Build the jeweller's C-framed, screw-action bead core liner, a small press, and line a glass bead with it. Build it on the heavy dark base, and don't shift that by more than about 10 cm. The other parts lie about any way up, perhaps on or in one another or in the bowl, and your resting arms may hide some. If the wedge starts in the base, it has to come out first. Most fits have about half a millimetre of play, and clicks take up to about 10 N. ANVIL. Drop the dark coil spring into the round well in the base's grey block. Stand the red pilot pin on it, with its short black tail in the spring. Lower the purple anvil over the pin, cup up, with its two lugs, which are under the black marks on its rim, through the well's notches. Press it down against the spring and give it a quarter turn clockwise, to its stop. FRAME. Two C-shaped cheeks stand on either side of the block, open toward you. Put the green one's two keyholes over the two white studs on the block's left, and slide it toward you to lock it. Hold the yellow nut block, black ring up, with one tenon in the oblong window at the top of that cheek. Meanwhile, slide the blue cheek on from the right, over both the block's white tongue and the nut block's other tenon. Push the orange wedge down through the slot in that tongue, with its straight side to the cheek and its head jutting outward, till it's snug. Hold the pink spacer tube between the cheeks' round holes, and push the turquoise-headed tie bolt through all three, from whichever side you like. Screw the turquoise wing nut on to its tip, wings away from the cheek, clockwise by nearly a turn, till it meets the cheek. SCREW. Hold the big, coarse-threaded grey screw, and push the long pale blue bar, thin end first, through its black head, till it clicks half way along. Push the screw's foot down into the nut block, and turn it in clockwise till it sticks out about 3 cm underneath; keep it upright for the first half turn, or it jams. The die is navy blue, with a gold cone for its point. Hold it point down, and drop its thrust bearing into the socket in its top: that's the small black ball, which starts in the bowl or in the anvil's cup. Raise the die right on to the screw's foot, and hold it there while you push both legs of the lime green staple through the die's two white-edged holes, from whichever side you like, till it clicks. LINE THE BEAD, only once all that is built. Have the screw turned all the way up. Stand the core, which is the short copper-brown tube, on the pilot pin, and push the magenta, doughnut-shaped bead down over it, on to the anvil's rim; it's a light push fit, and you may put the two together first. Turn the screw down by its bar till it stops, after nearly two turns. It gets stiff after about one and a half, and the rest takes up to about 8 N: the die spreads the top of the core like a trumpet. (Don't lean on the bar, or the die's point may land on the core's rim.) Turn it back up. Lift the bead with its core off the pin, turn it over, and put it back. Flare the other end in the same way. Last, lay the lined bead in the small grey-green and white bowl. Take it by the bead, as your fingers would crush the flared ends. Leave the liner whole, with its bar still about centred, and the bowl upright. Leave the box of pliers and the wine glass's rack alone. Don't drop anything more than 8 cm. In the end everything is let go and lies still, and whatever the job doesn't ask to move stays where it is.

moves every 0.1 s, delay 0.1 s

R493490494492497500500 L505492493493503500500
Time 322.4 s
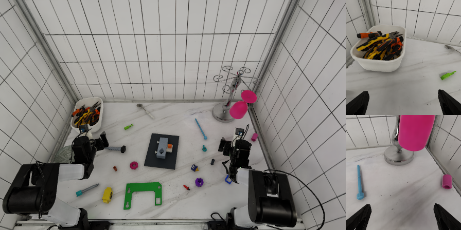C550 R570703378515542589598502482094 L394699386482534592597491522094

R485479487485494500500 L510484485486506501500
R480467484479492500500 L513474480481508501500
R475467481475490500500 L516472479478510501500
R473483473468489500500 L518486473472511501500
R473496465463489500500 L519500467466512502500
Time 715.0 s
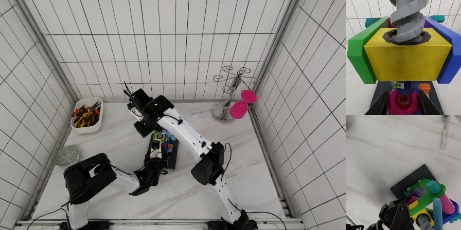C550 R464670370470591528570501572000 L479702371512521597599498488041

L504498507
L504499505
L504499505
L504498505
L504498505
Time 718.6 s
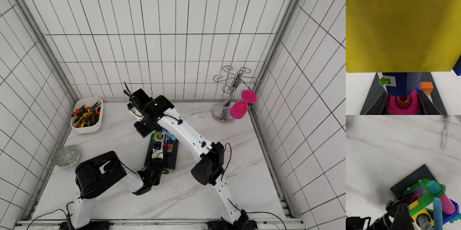C550 R464670370470591528570501572000 L480707373513521597599498488041

L498508497498501502490
L498508498498500503490
L498508498498500503490
L498508498498500503490
L498508498498500503490
L498507498498500503490
L499503499499500501523
L500498500500500500523
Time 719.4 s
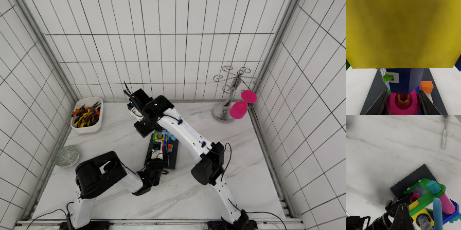C550 R464670370470591528570501572000 L480707373513521597599498487042

L500498500500500500521
L503487503503499496500
L503478490504499493500
L501476477505499493500
R500499504501501501500 L494474469505501493500
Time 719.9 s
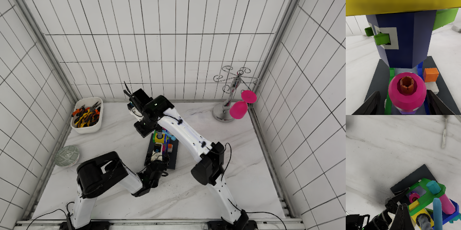C550 R464670370470591528570501572000 L478713370513526596599503486062

R501498507 L492473469506503493500
R501497509502501502500 L491470477506503491500
R501497511503502502500 L495463486508503488500
R500497510503502502500 L499459492509504486500
R501498510502502502500 L502460495509505486500
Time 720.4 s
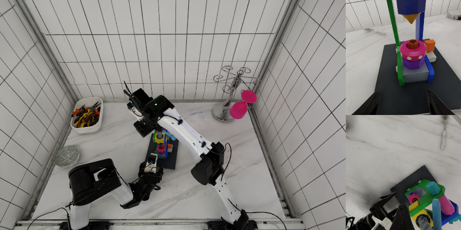C550 R463670371470591529570501572000 L471716357517530594598508480063

R502498509502502502500 L505462496509505486500
R502498509 L507462498509505486500
R503499509 L507461499509504486500
R503497509502502502500 L507461499508504487500
R503497510502502502500 L507461499508504487500
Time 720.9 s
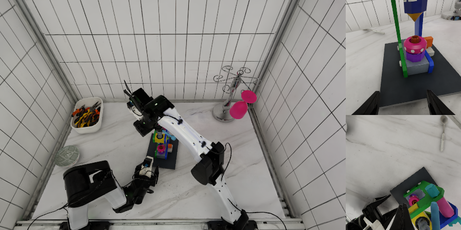C550 R463670372469590530570501571000 L468715354523530593596507473063

R503498509 L508463500508503487500
R503497508 L509465502508502487500
R503497507 L510466504508501488500
R503498506 L510466505508500488500
R503498506 L510467505508500488500
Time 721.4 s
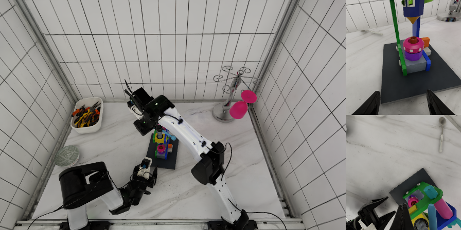C550 R463670373468590531570501571000 L468714352527529592595506470063

R503498506 L510467505508500488500
R503498505 L508470505507499489500
R502499503 L506477504505499492500
L504486503503499495500
L503494503502499498500
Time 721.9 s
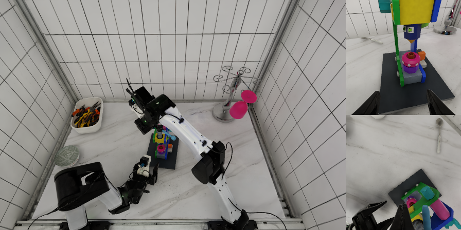C550 R464670375468589532571501570000 L470706353529522593595499470063

R500498499 L501499502
R500497499
R500497499 L499504500
R500497499 L499504500
R501497499 L499504499
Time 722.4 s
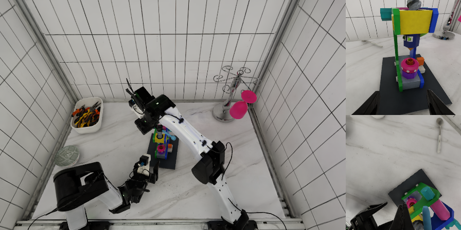C550 R463670375468589532571501570000 L470704354529519594596497471063

R501497499 L499505499
R500497499 L500505499
R500498499 L500504499
R500497499
R501498499
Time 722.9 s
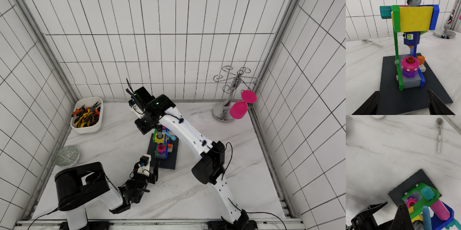C550 R463670375468589532571501570000 L470705354529519594596498471063

R500497499
R500498499
R500498499
R501498499
R501498499
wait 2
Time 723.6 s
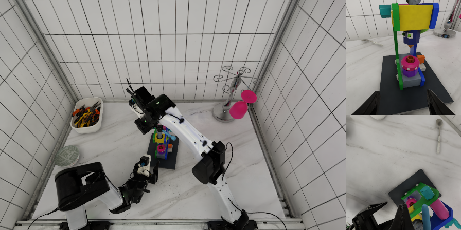C550 R464669375467589532571501570000 L470705354529520594596499471063

R500503500
R500504500
R500503500
R500502500
R499501501
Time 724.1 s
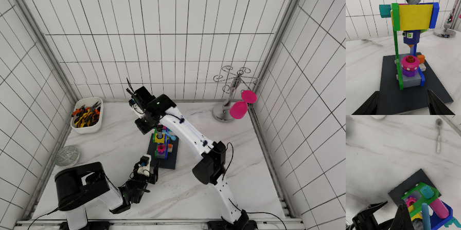C550 R464669374468589532571501570000 L470705354529520594596499471063

hold
R501501503
R502500506501501500500
R503500507
R504500509501502500500
R505500511501503501500
R505500511501503501500
R505500512501503501500
R504500512
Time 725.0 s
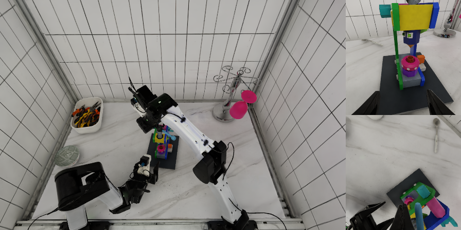C550 R466669376468589533573501569000 L470705354529520594596499471063

R503500512
R503500512502502501500
R503503512
R503505511500502500500
R504506511500503499500
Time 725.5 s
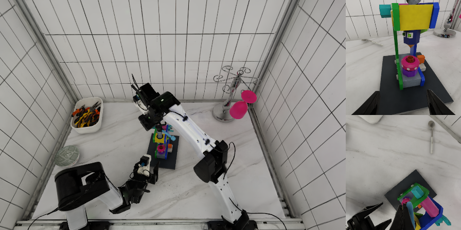C550 R467668379468588535574501567000 L470705354529520594596499471063

R505506512
R505508512
R507510512499503498500
R508512512499503498500
R507512511499503498500
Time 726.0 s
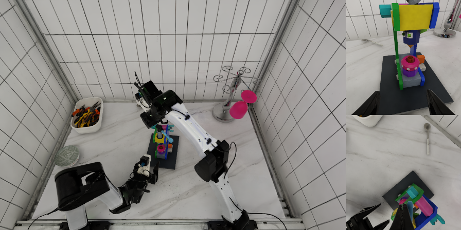C550 R469666381468587537576501565000 L470705354529520594596499471063

R507513510499503498500
R508512510499503498500
R508511510499503498500
R509507510500503499500
R509506509499503499500
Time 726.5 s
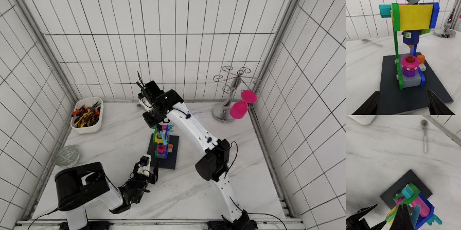C550 R471668383469588536577501564000 L470705354529520594596499471063

R509506508
R510504507
R510504506499503499500
R509504505499502498500
R507502504
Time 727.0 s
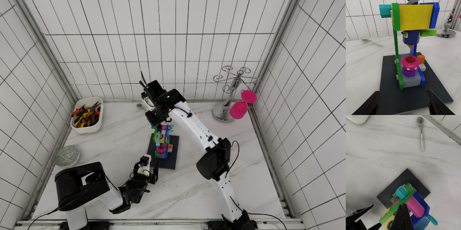C550 R474670385471589536579501562000 L470705354529520594596499471063

R506501503
R505501503
R505501502
R504501503
R504502503
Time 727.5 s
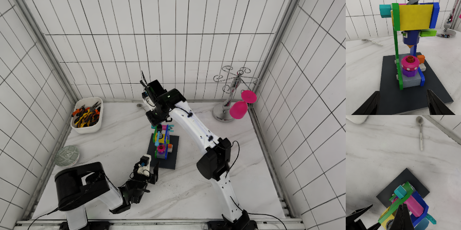C550 R475670385471589536579501561000 L470705354529520594596499471063

R504501503
R502503502
R500504501
R499504501
R499504501
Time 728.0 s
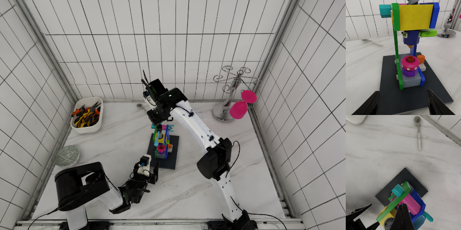C550 R476669385472589536579500561000 L470705354529520594596499471063

R499504501
R499504501
R499504501
R499504501
R499503500
R499502500
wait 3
R514505499496503498500
R528509498492505495500
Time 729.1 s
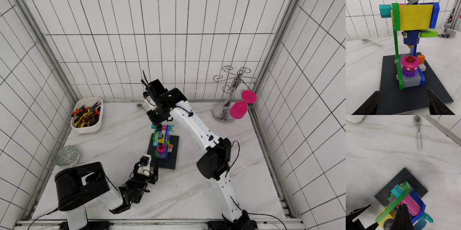C550 R476670385473589536579500561000 L470705354529520594596499471063

R539511488487506491500
R545513478483506489500
R540510465484504489500
R533506456485501491500
R523501448488498492500
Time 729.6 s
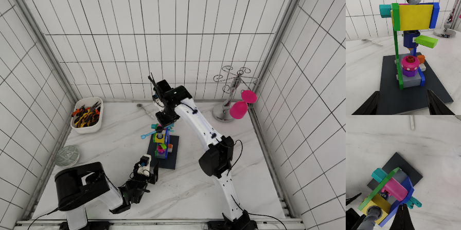C550 R488676382485596524583499556000 L470705354529520594596499471063

R515489446492496495500
R501483448496493498500
R488484448497490499500
R476488454498488500500
R470491461499488501500
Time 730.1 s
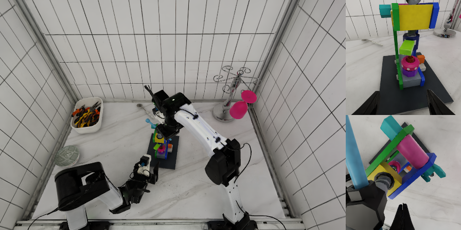C550 R490677365491599513578499562000 L470705354529520594596499471063

R466492473501489502500
R462493482502490504500
R460494498504493505500
R459498509504495506500
R465500518505498507500
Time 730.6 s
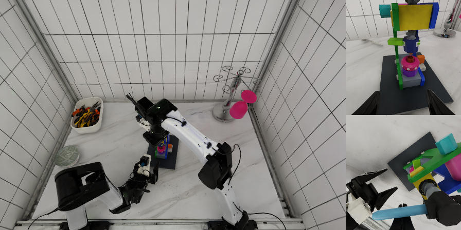C550 R475676359487598514569499572000 L470705354529520594596499471063

R474499519506500508500
R480496517506501508500
R485492512505501507500
R489492514505501507500
R492493514504502506500
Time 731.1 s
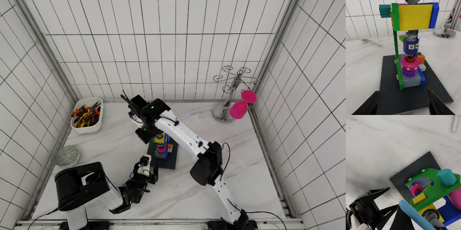C550 R467677366480596520569499573000 L470705354529520594596499471063

R494494514504502506500
R495494514504502505500
R497494514503502505500
R497495513503502505500
R497495512503502505500
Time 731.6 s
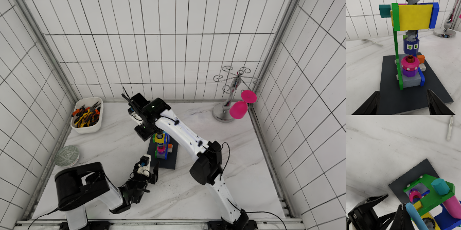C550 R465677370476594524570499572000 L470705354529520594596499471063

R496494512503502505500
R497495508502501504500
R498496505501501503500
R498496503
R498496502
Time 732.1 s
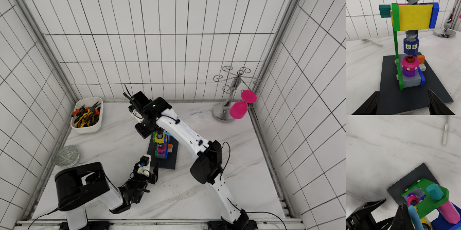C550 R464676373474593527571499571000 L470705354529520594596499471063

R499496502
R499496502
R499496502
R499496501
R499496500
R499497500
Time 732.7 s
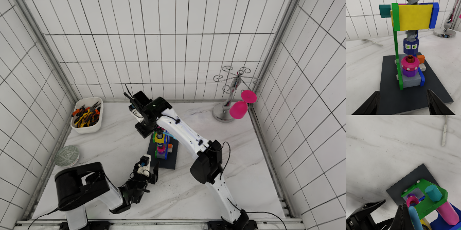C550 R464676373474592528571499571000 L470705354529520594596499471063

R499497499
hold
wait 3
R506499512502503501500
R511499524503506503500
R521500532502508502500
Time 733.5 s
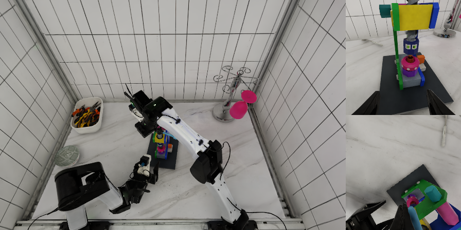C550 R464676375472592528572500570000 L470705354529520594596499471063

R528503533501509500500
R533506526498509498500
R535511517496508495500
R537514503492507492500
R540515493488506490500
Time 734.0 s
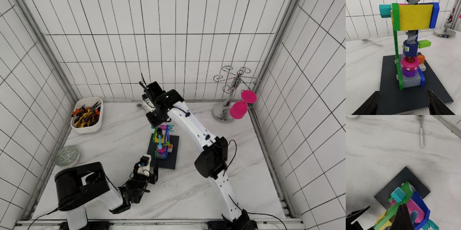C550 R476674386475591533580500560000 L470705354529520594596499471063

R540513480486505489500
R540511472485504488500
R535511463485502488500
R533507455486500489500
R525501451488498491500
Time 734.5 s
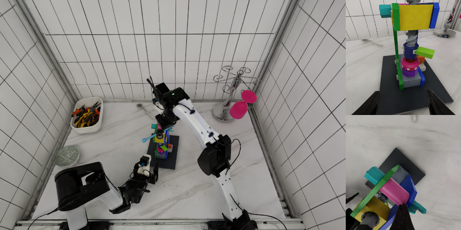C550 R488679382486597520583500555000 L470705354529520594596499471063

R518500449490496492500
R504500450492492494500
R491501448494489495500
R487498457497490497500
R485497464498490499500
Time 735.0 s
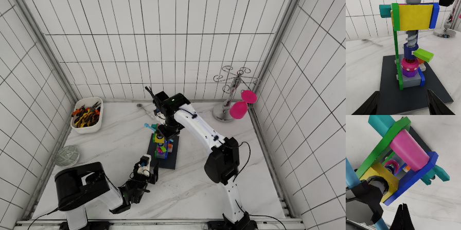C550 R491680366493599510580500560000 L470705354529520594596499471063

R485496472499492500500
R479496475499491500500
R471497474498489500500
R464496475498488502500
R459500479497489504500
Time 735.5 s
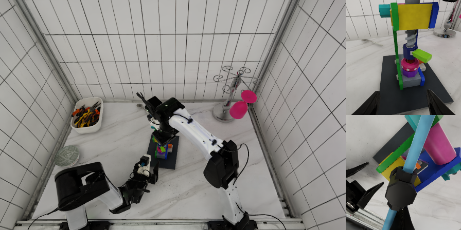C550 R487678361494599512575496566000 L470705354529520594596499471063

R459506487498490504500
R459507494500492506500
R459506502502493507500
R460505507503494507500
R468505508502495506500
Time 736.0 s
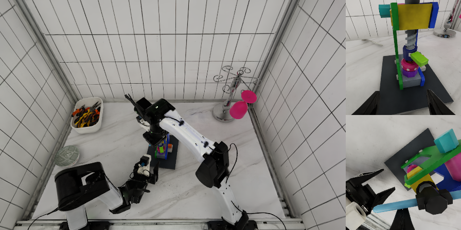C550 R476678360491599514571497571000 L470705354529520594596499471063

R476505510502497505500
R481504510503498504500
R482504512504498503500
R483504515505499504500
R483504517506499505500
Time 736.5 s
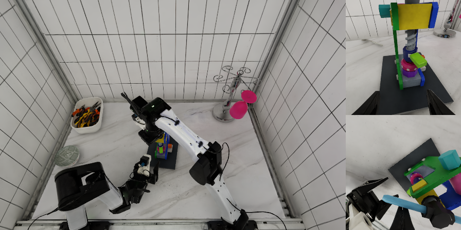C550 R472678362488598514570499571000 L470705354529520594596499471063

R483503519508499506500
R481503522509500506500
R480503524510500507500
R480502524510500507500
R480502523510499507500
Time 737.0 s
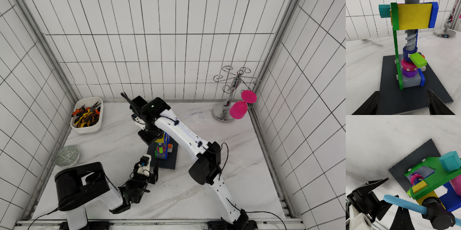C550 R471678362488598514570499571000 L470705354529520594596499471063

R480502523510499507500
R481502522510499507500
R481502522510500507500
R481500522510500506500
R482499523510500506500
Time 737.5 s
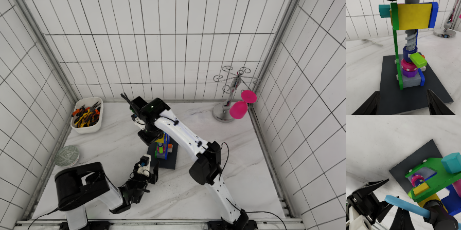C550 R471679362487598513570500572000 L470705354529520594596499471063

R482499523510500506500
R482499523510499506500
R482499523510499506500
R481499525511500506500
R480499528512500507500
R479499531513501507500
R479499534513501508500
R479499534513501508500
R479499533513501508500
R479499533513501508500
R479499533513501508500
R479499533513501508500
R479499533513501508500
R479499533513501508500
R479499533513501508500
R485500519509499505500
R491501505504498502500
R492501504504498502500
R500502492501498500500
R510502481497497497500
R510499484498498498500
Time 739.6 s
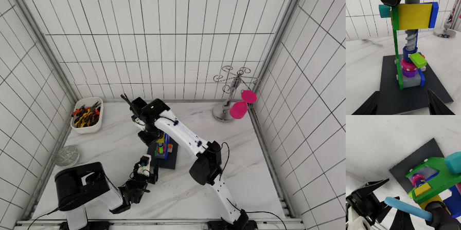C550 R471681361488599512570500572000 L470705354529520594596499471063

R521494484498500497500
R533492484497502496500
R530492486498502496500
R535492496499504498500
R540495504499507498500
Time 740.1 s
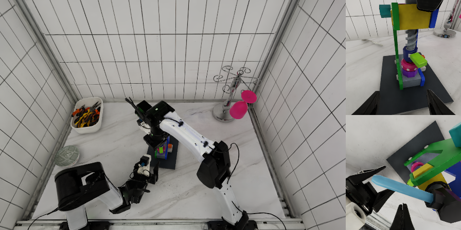C550 R479680357491599509571500571000 L470705354529520594596499471063

R534498503499506498500
R530496512500507499500
R527496518500508499500
R521496514500506499500
R517495522501506500500
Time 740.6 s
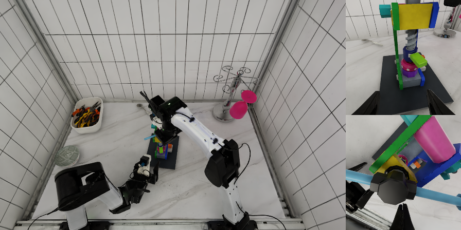C550 R490680363493599509579500562000 L470705354529520594596499471063

R511498528501506500500
R507502522500504499500
R501505523501502499500
R494503524503501501500
R493500520503500501500
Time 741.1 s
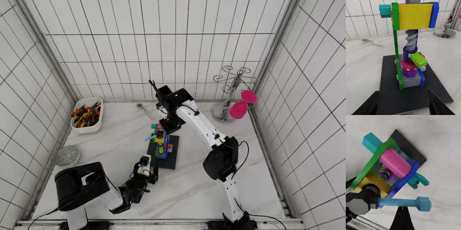C550 R492677375489598516583500555000 L470705354529520594596499471063

R486503520505499502500
R479505521507498503500
R481507516505497502500
R473508515507496504500
R463508510508494505500
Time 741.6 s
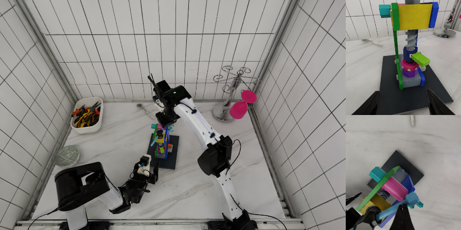C550 R487675384483595525584501555000 L470705354529520594596499471063

R467508506507494503500
R462509496505492502500
R461512490503491501500
R470513490501492499500
R470514482499492498500
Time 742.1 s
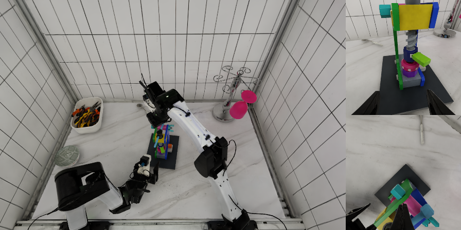C550 R474674384475591532579501561000 L470705354529520594596499471063

R472513475499491497500
R478509478499492498500
R484509469496492495500
R492507462494492492500
R497506468494494492500
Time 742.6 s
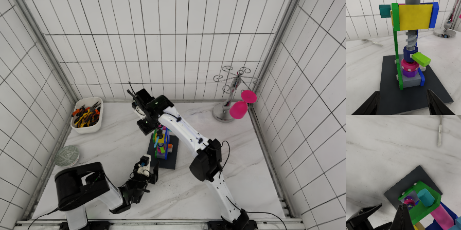C550 R465677377473592528573501568000 L470705354529520594596499471063

R507504462492494490500
R516503460491495489500
R518504467492496490500
R526499465492497490500
R532492464493498490500
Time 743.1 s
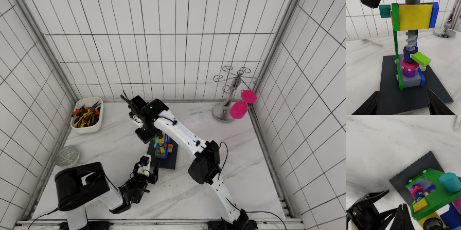C550 R467680366482597517570500572000 L470705354529520594596499471063

R529490470494498492500
R534489476495500494500
R541493481496503494500
R535496484496502495500
R537493497498505496500
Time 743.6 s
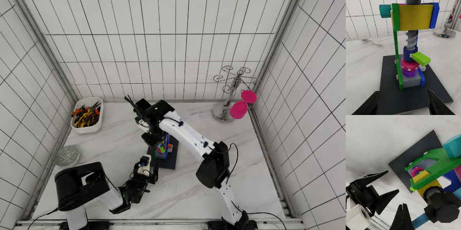C550 R477679358489599511571500571000 L470705354529520594596499471063

R540493507498508497500
R535497504498506497500
R532497510499507497500
R525496512500506498500
R523496515501506498500
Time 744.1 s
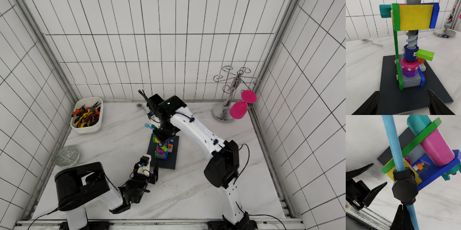C550 R487677362490599510577502564000 L470705354529520594596499471063

R520496513501505498500
R515497512501504498500
R509499511501502498500
R507501512501502498500
R507505512500502497500
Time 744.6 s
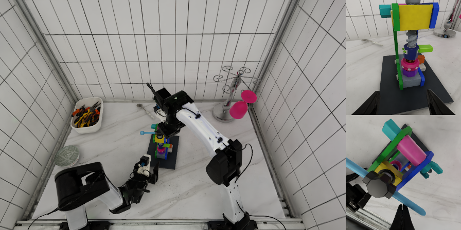C550 R492674367488598513581502558000 L470705354529520594596499471063

R506507511500501496500
R506507510499501496500
R506508510499501496500
R507508510500501497500
R507508507499501496500
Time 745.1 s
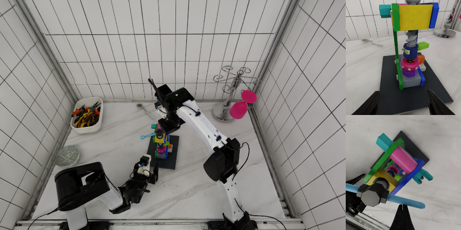C550 R492674371487598515582502557000 L470705354529520594596499471063

R506508505499501496500
R505508503499500496500
R505508501499500496500
R505508500499500496500
R505508500499500496500
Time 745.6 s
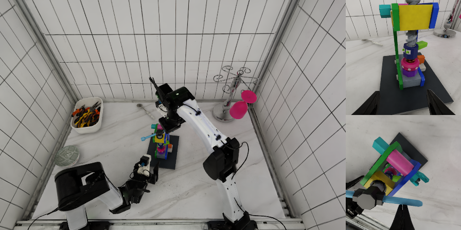C550 R492674373487598516583502556000 L470705354529520594596499471063

R505508500499500496500
R504508500498500497500
R503507499
R502505499
R501503498
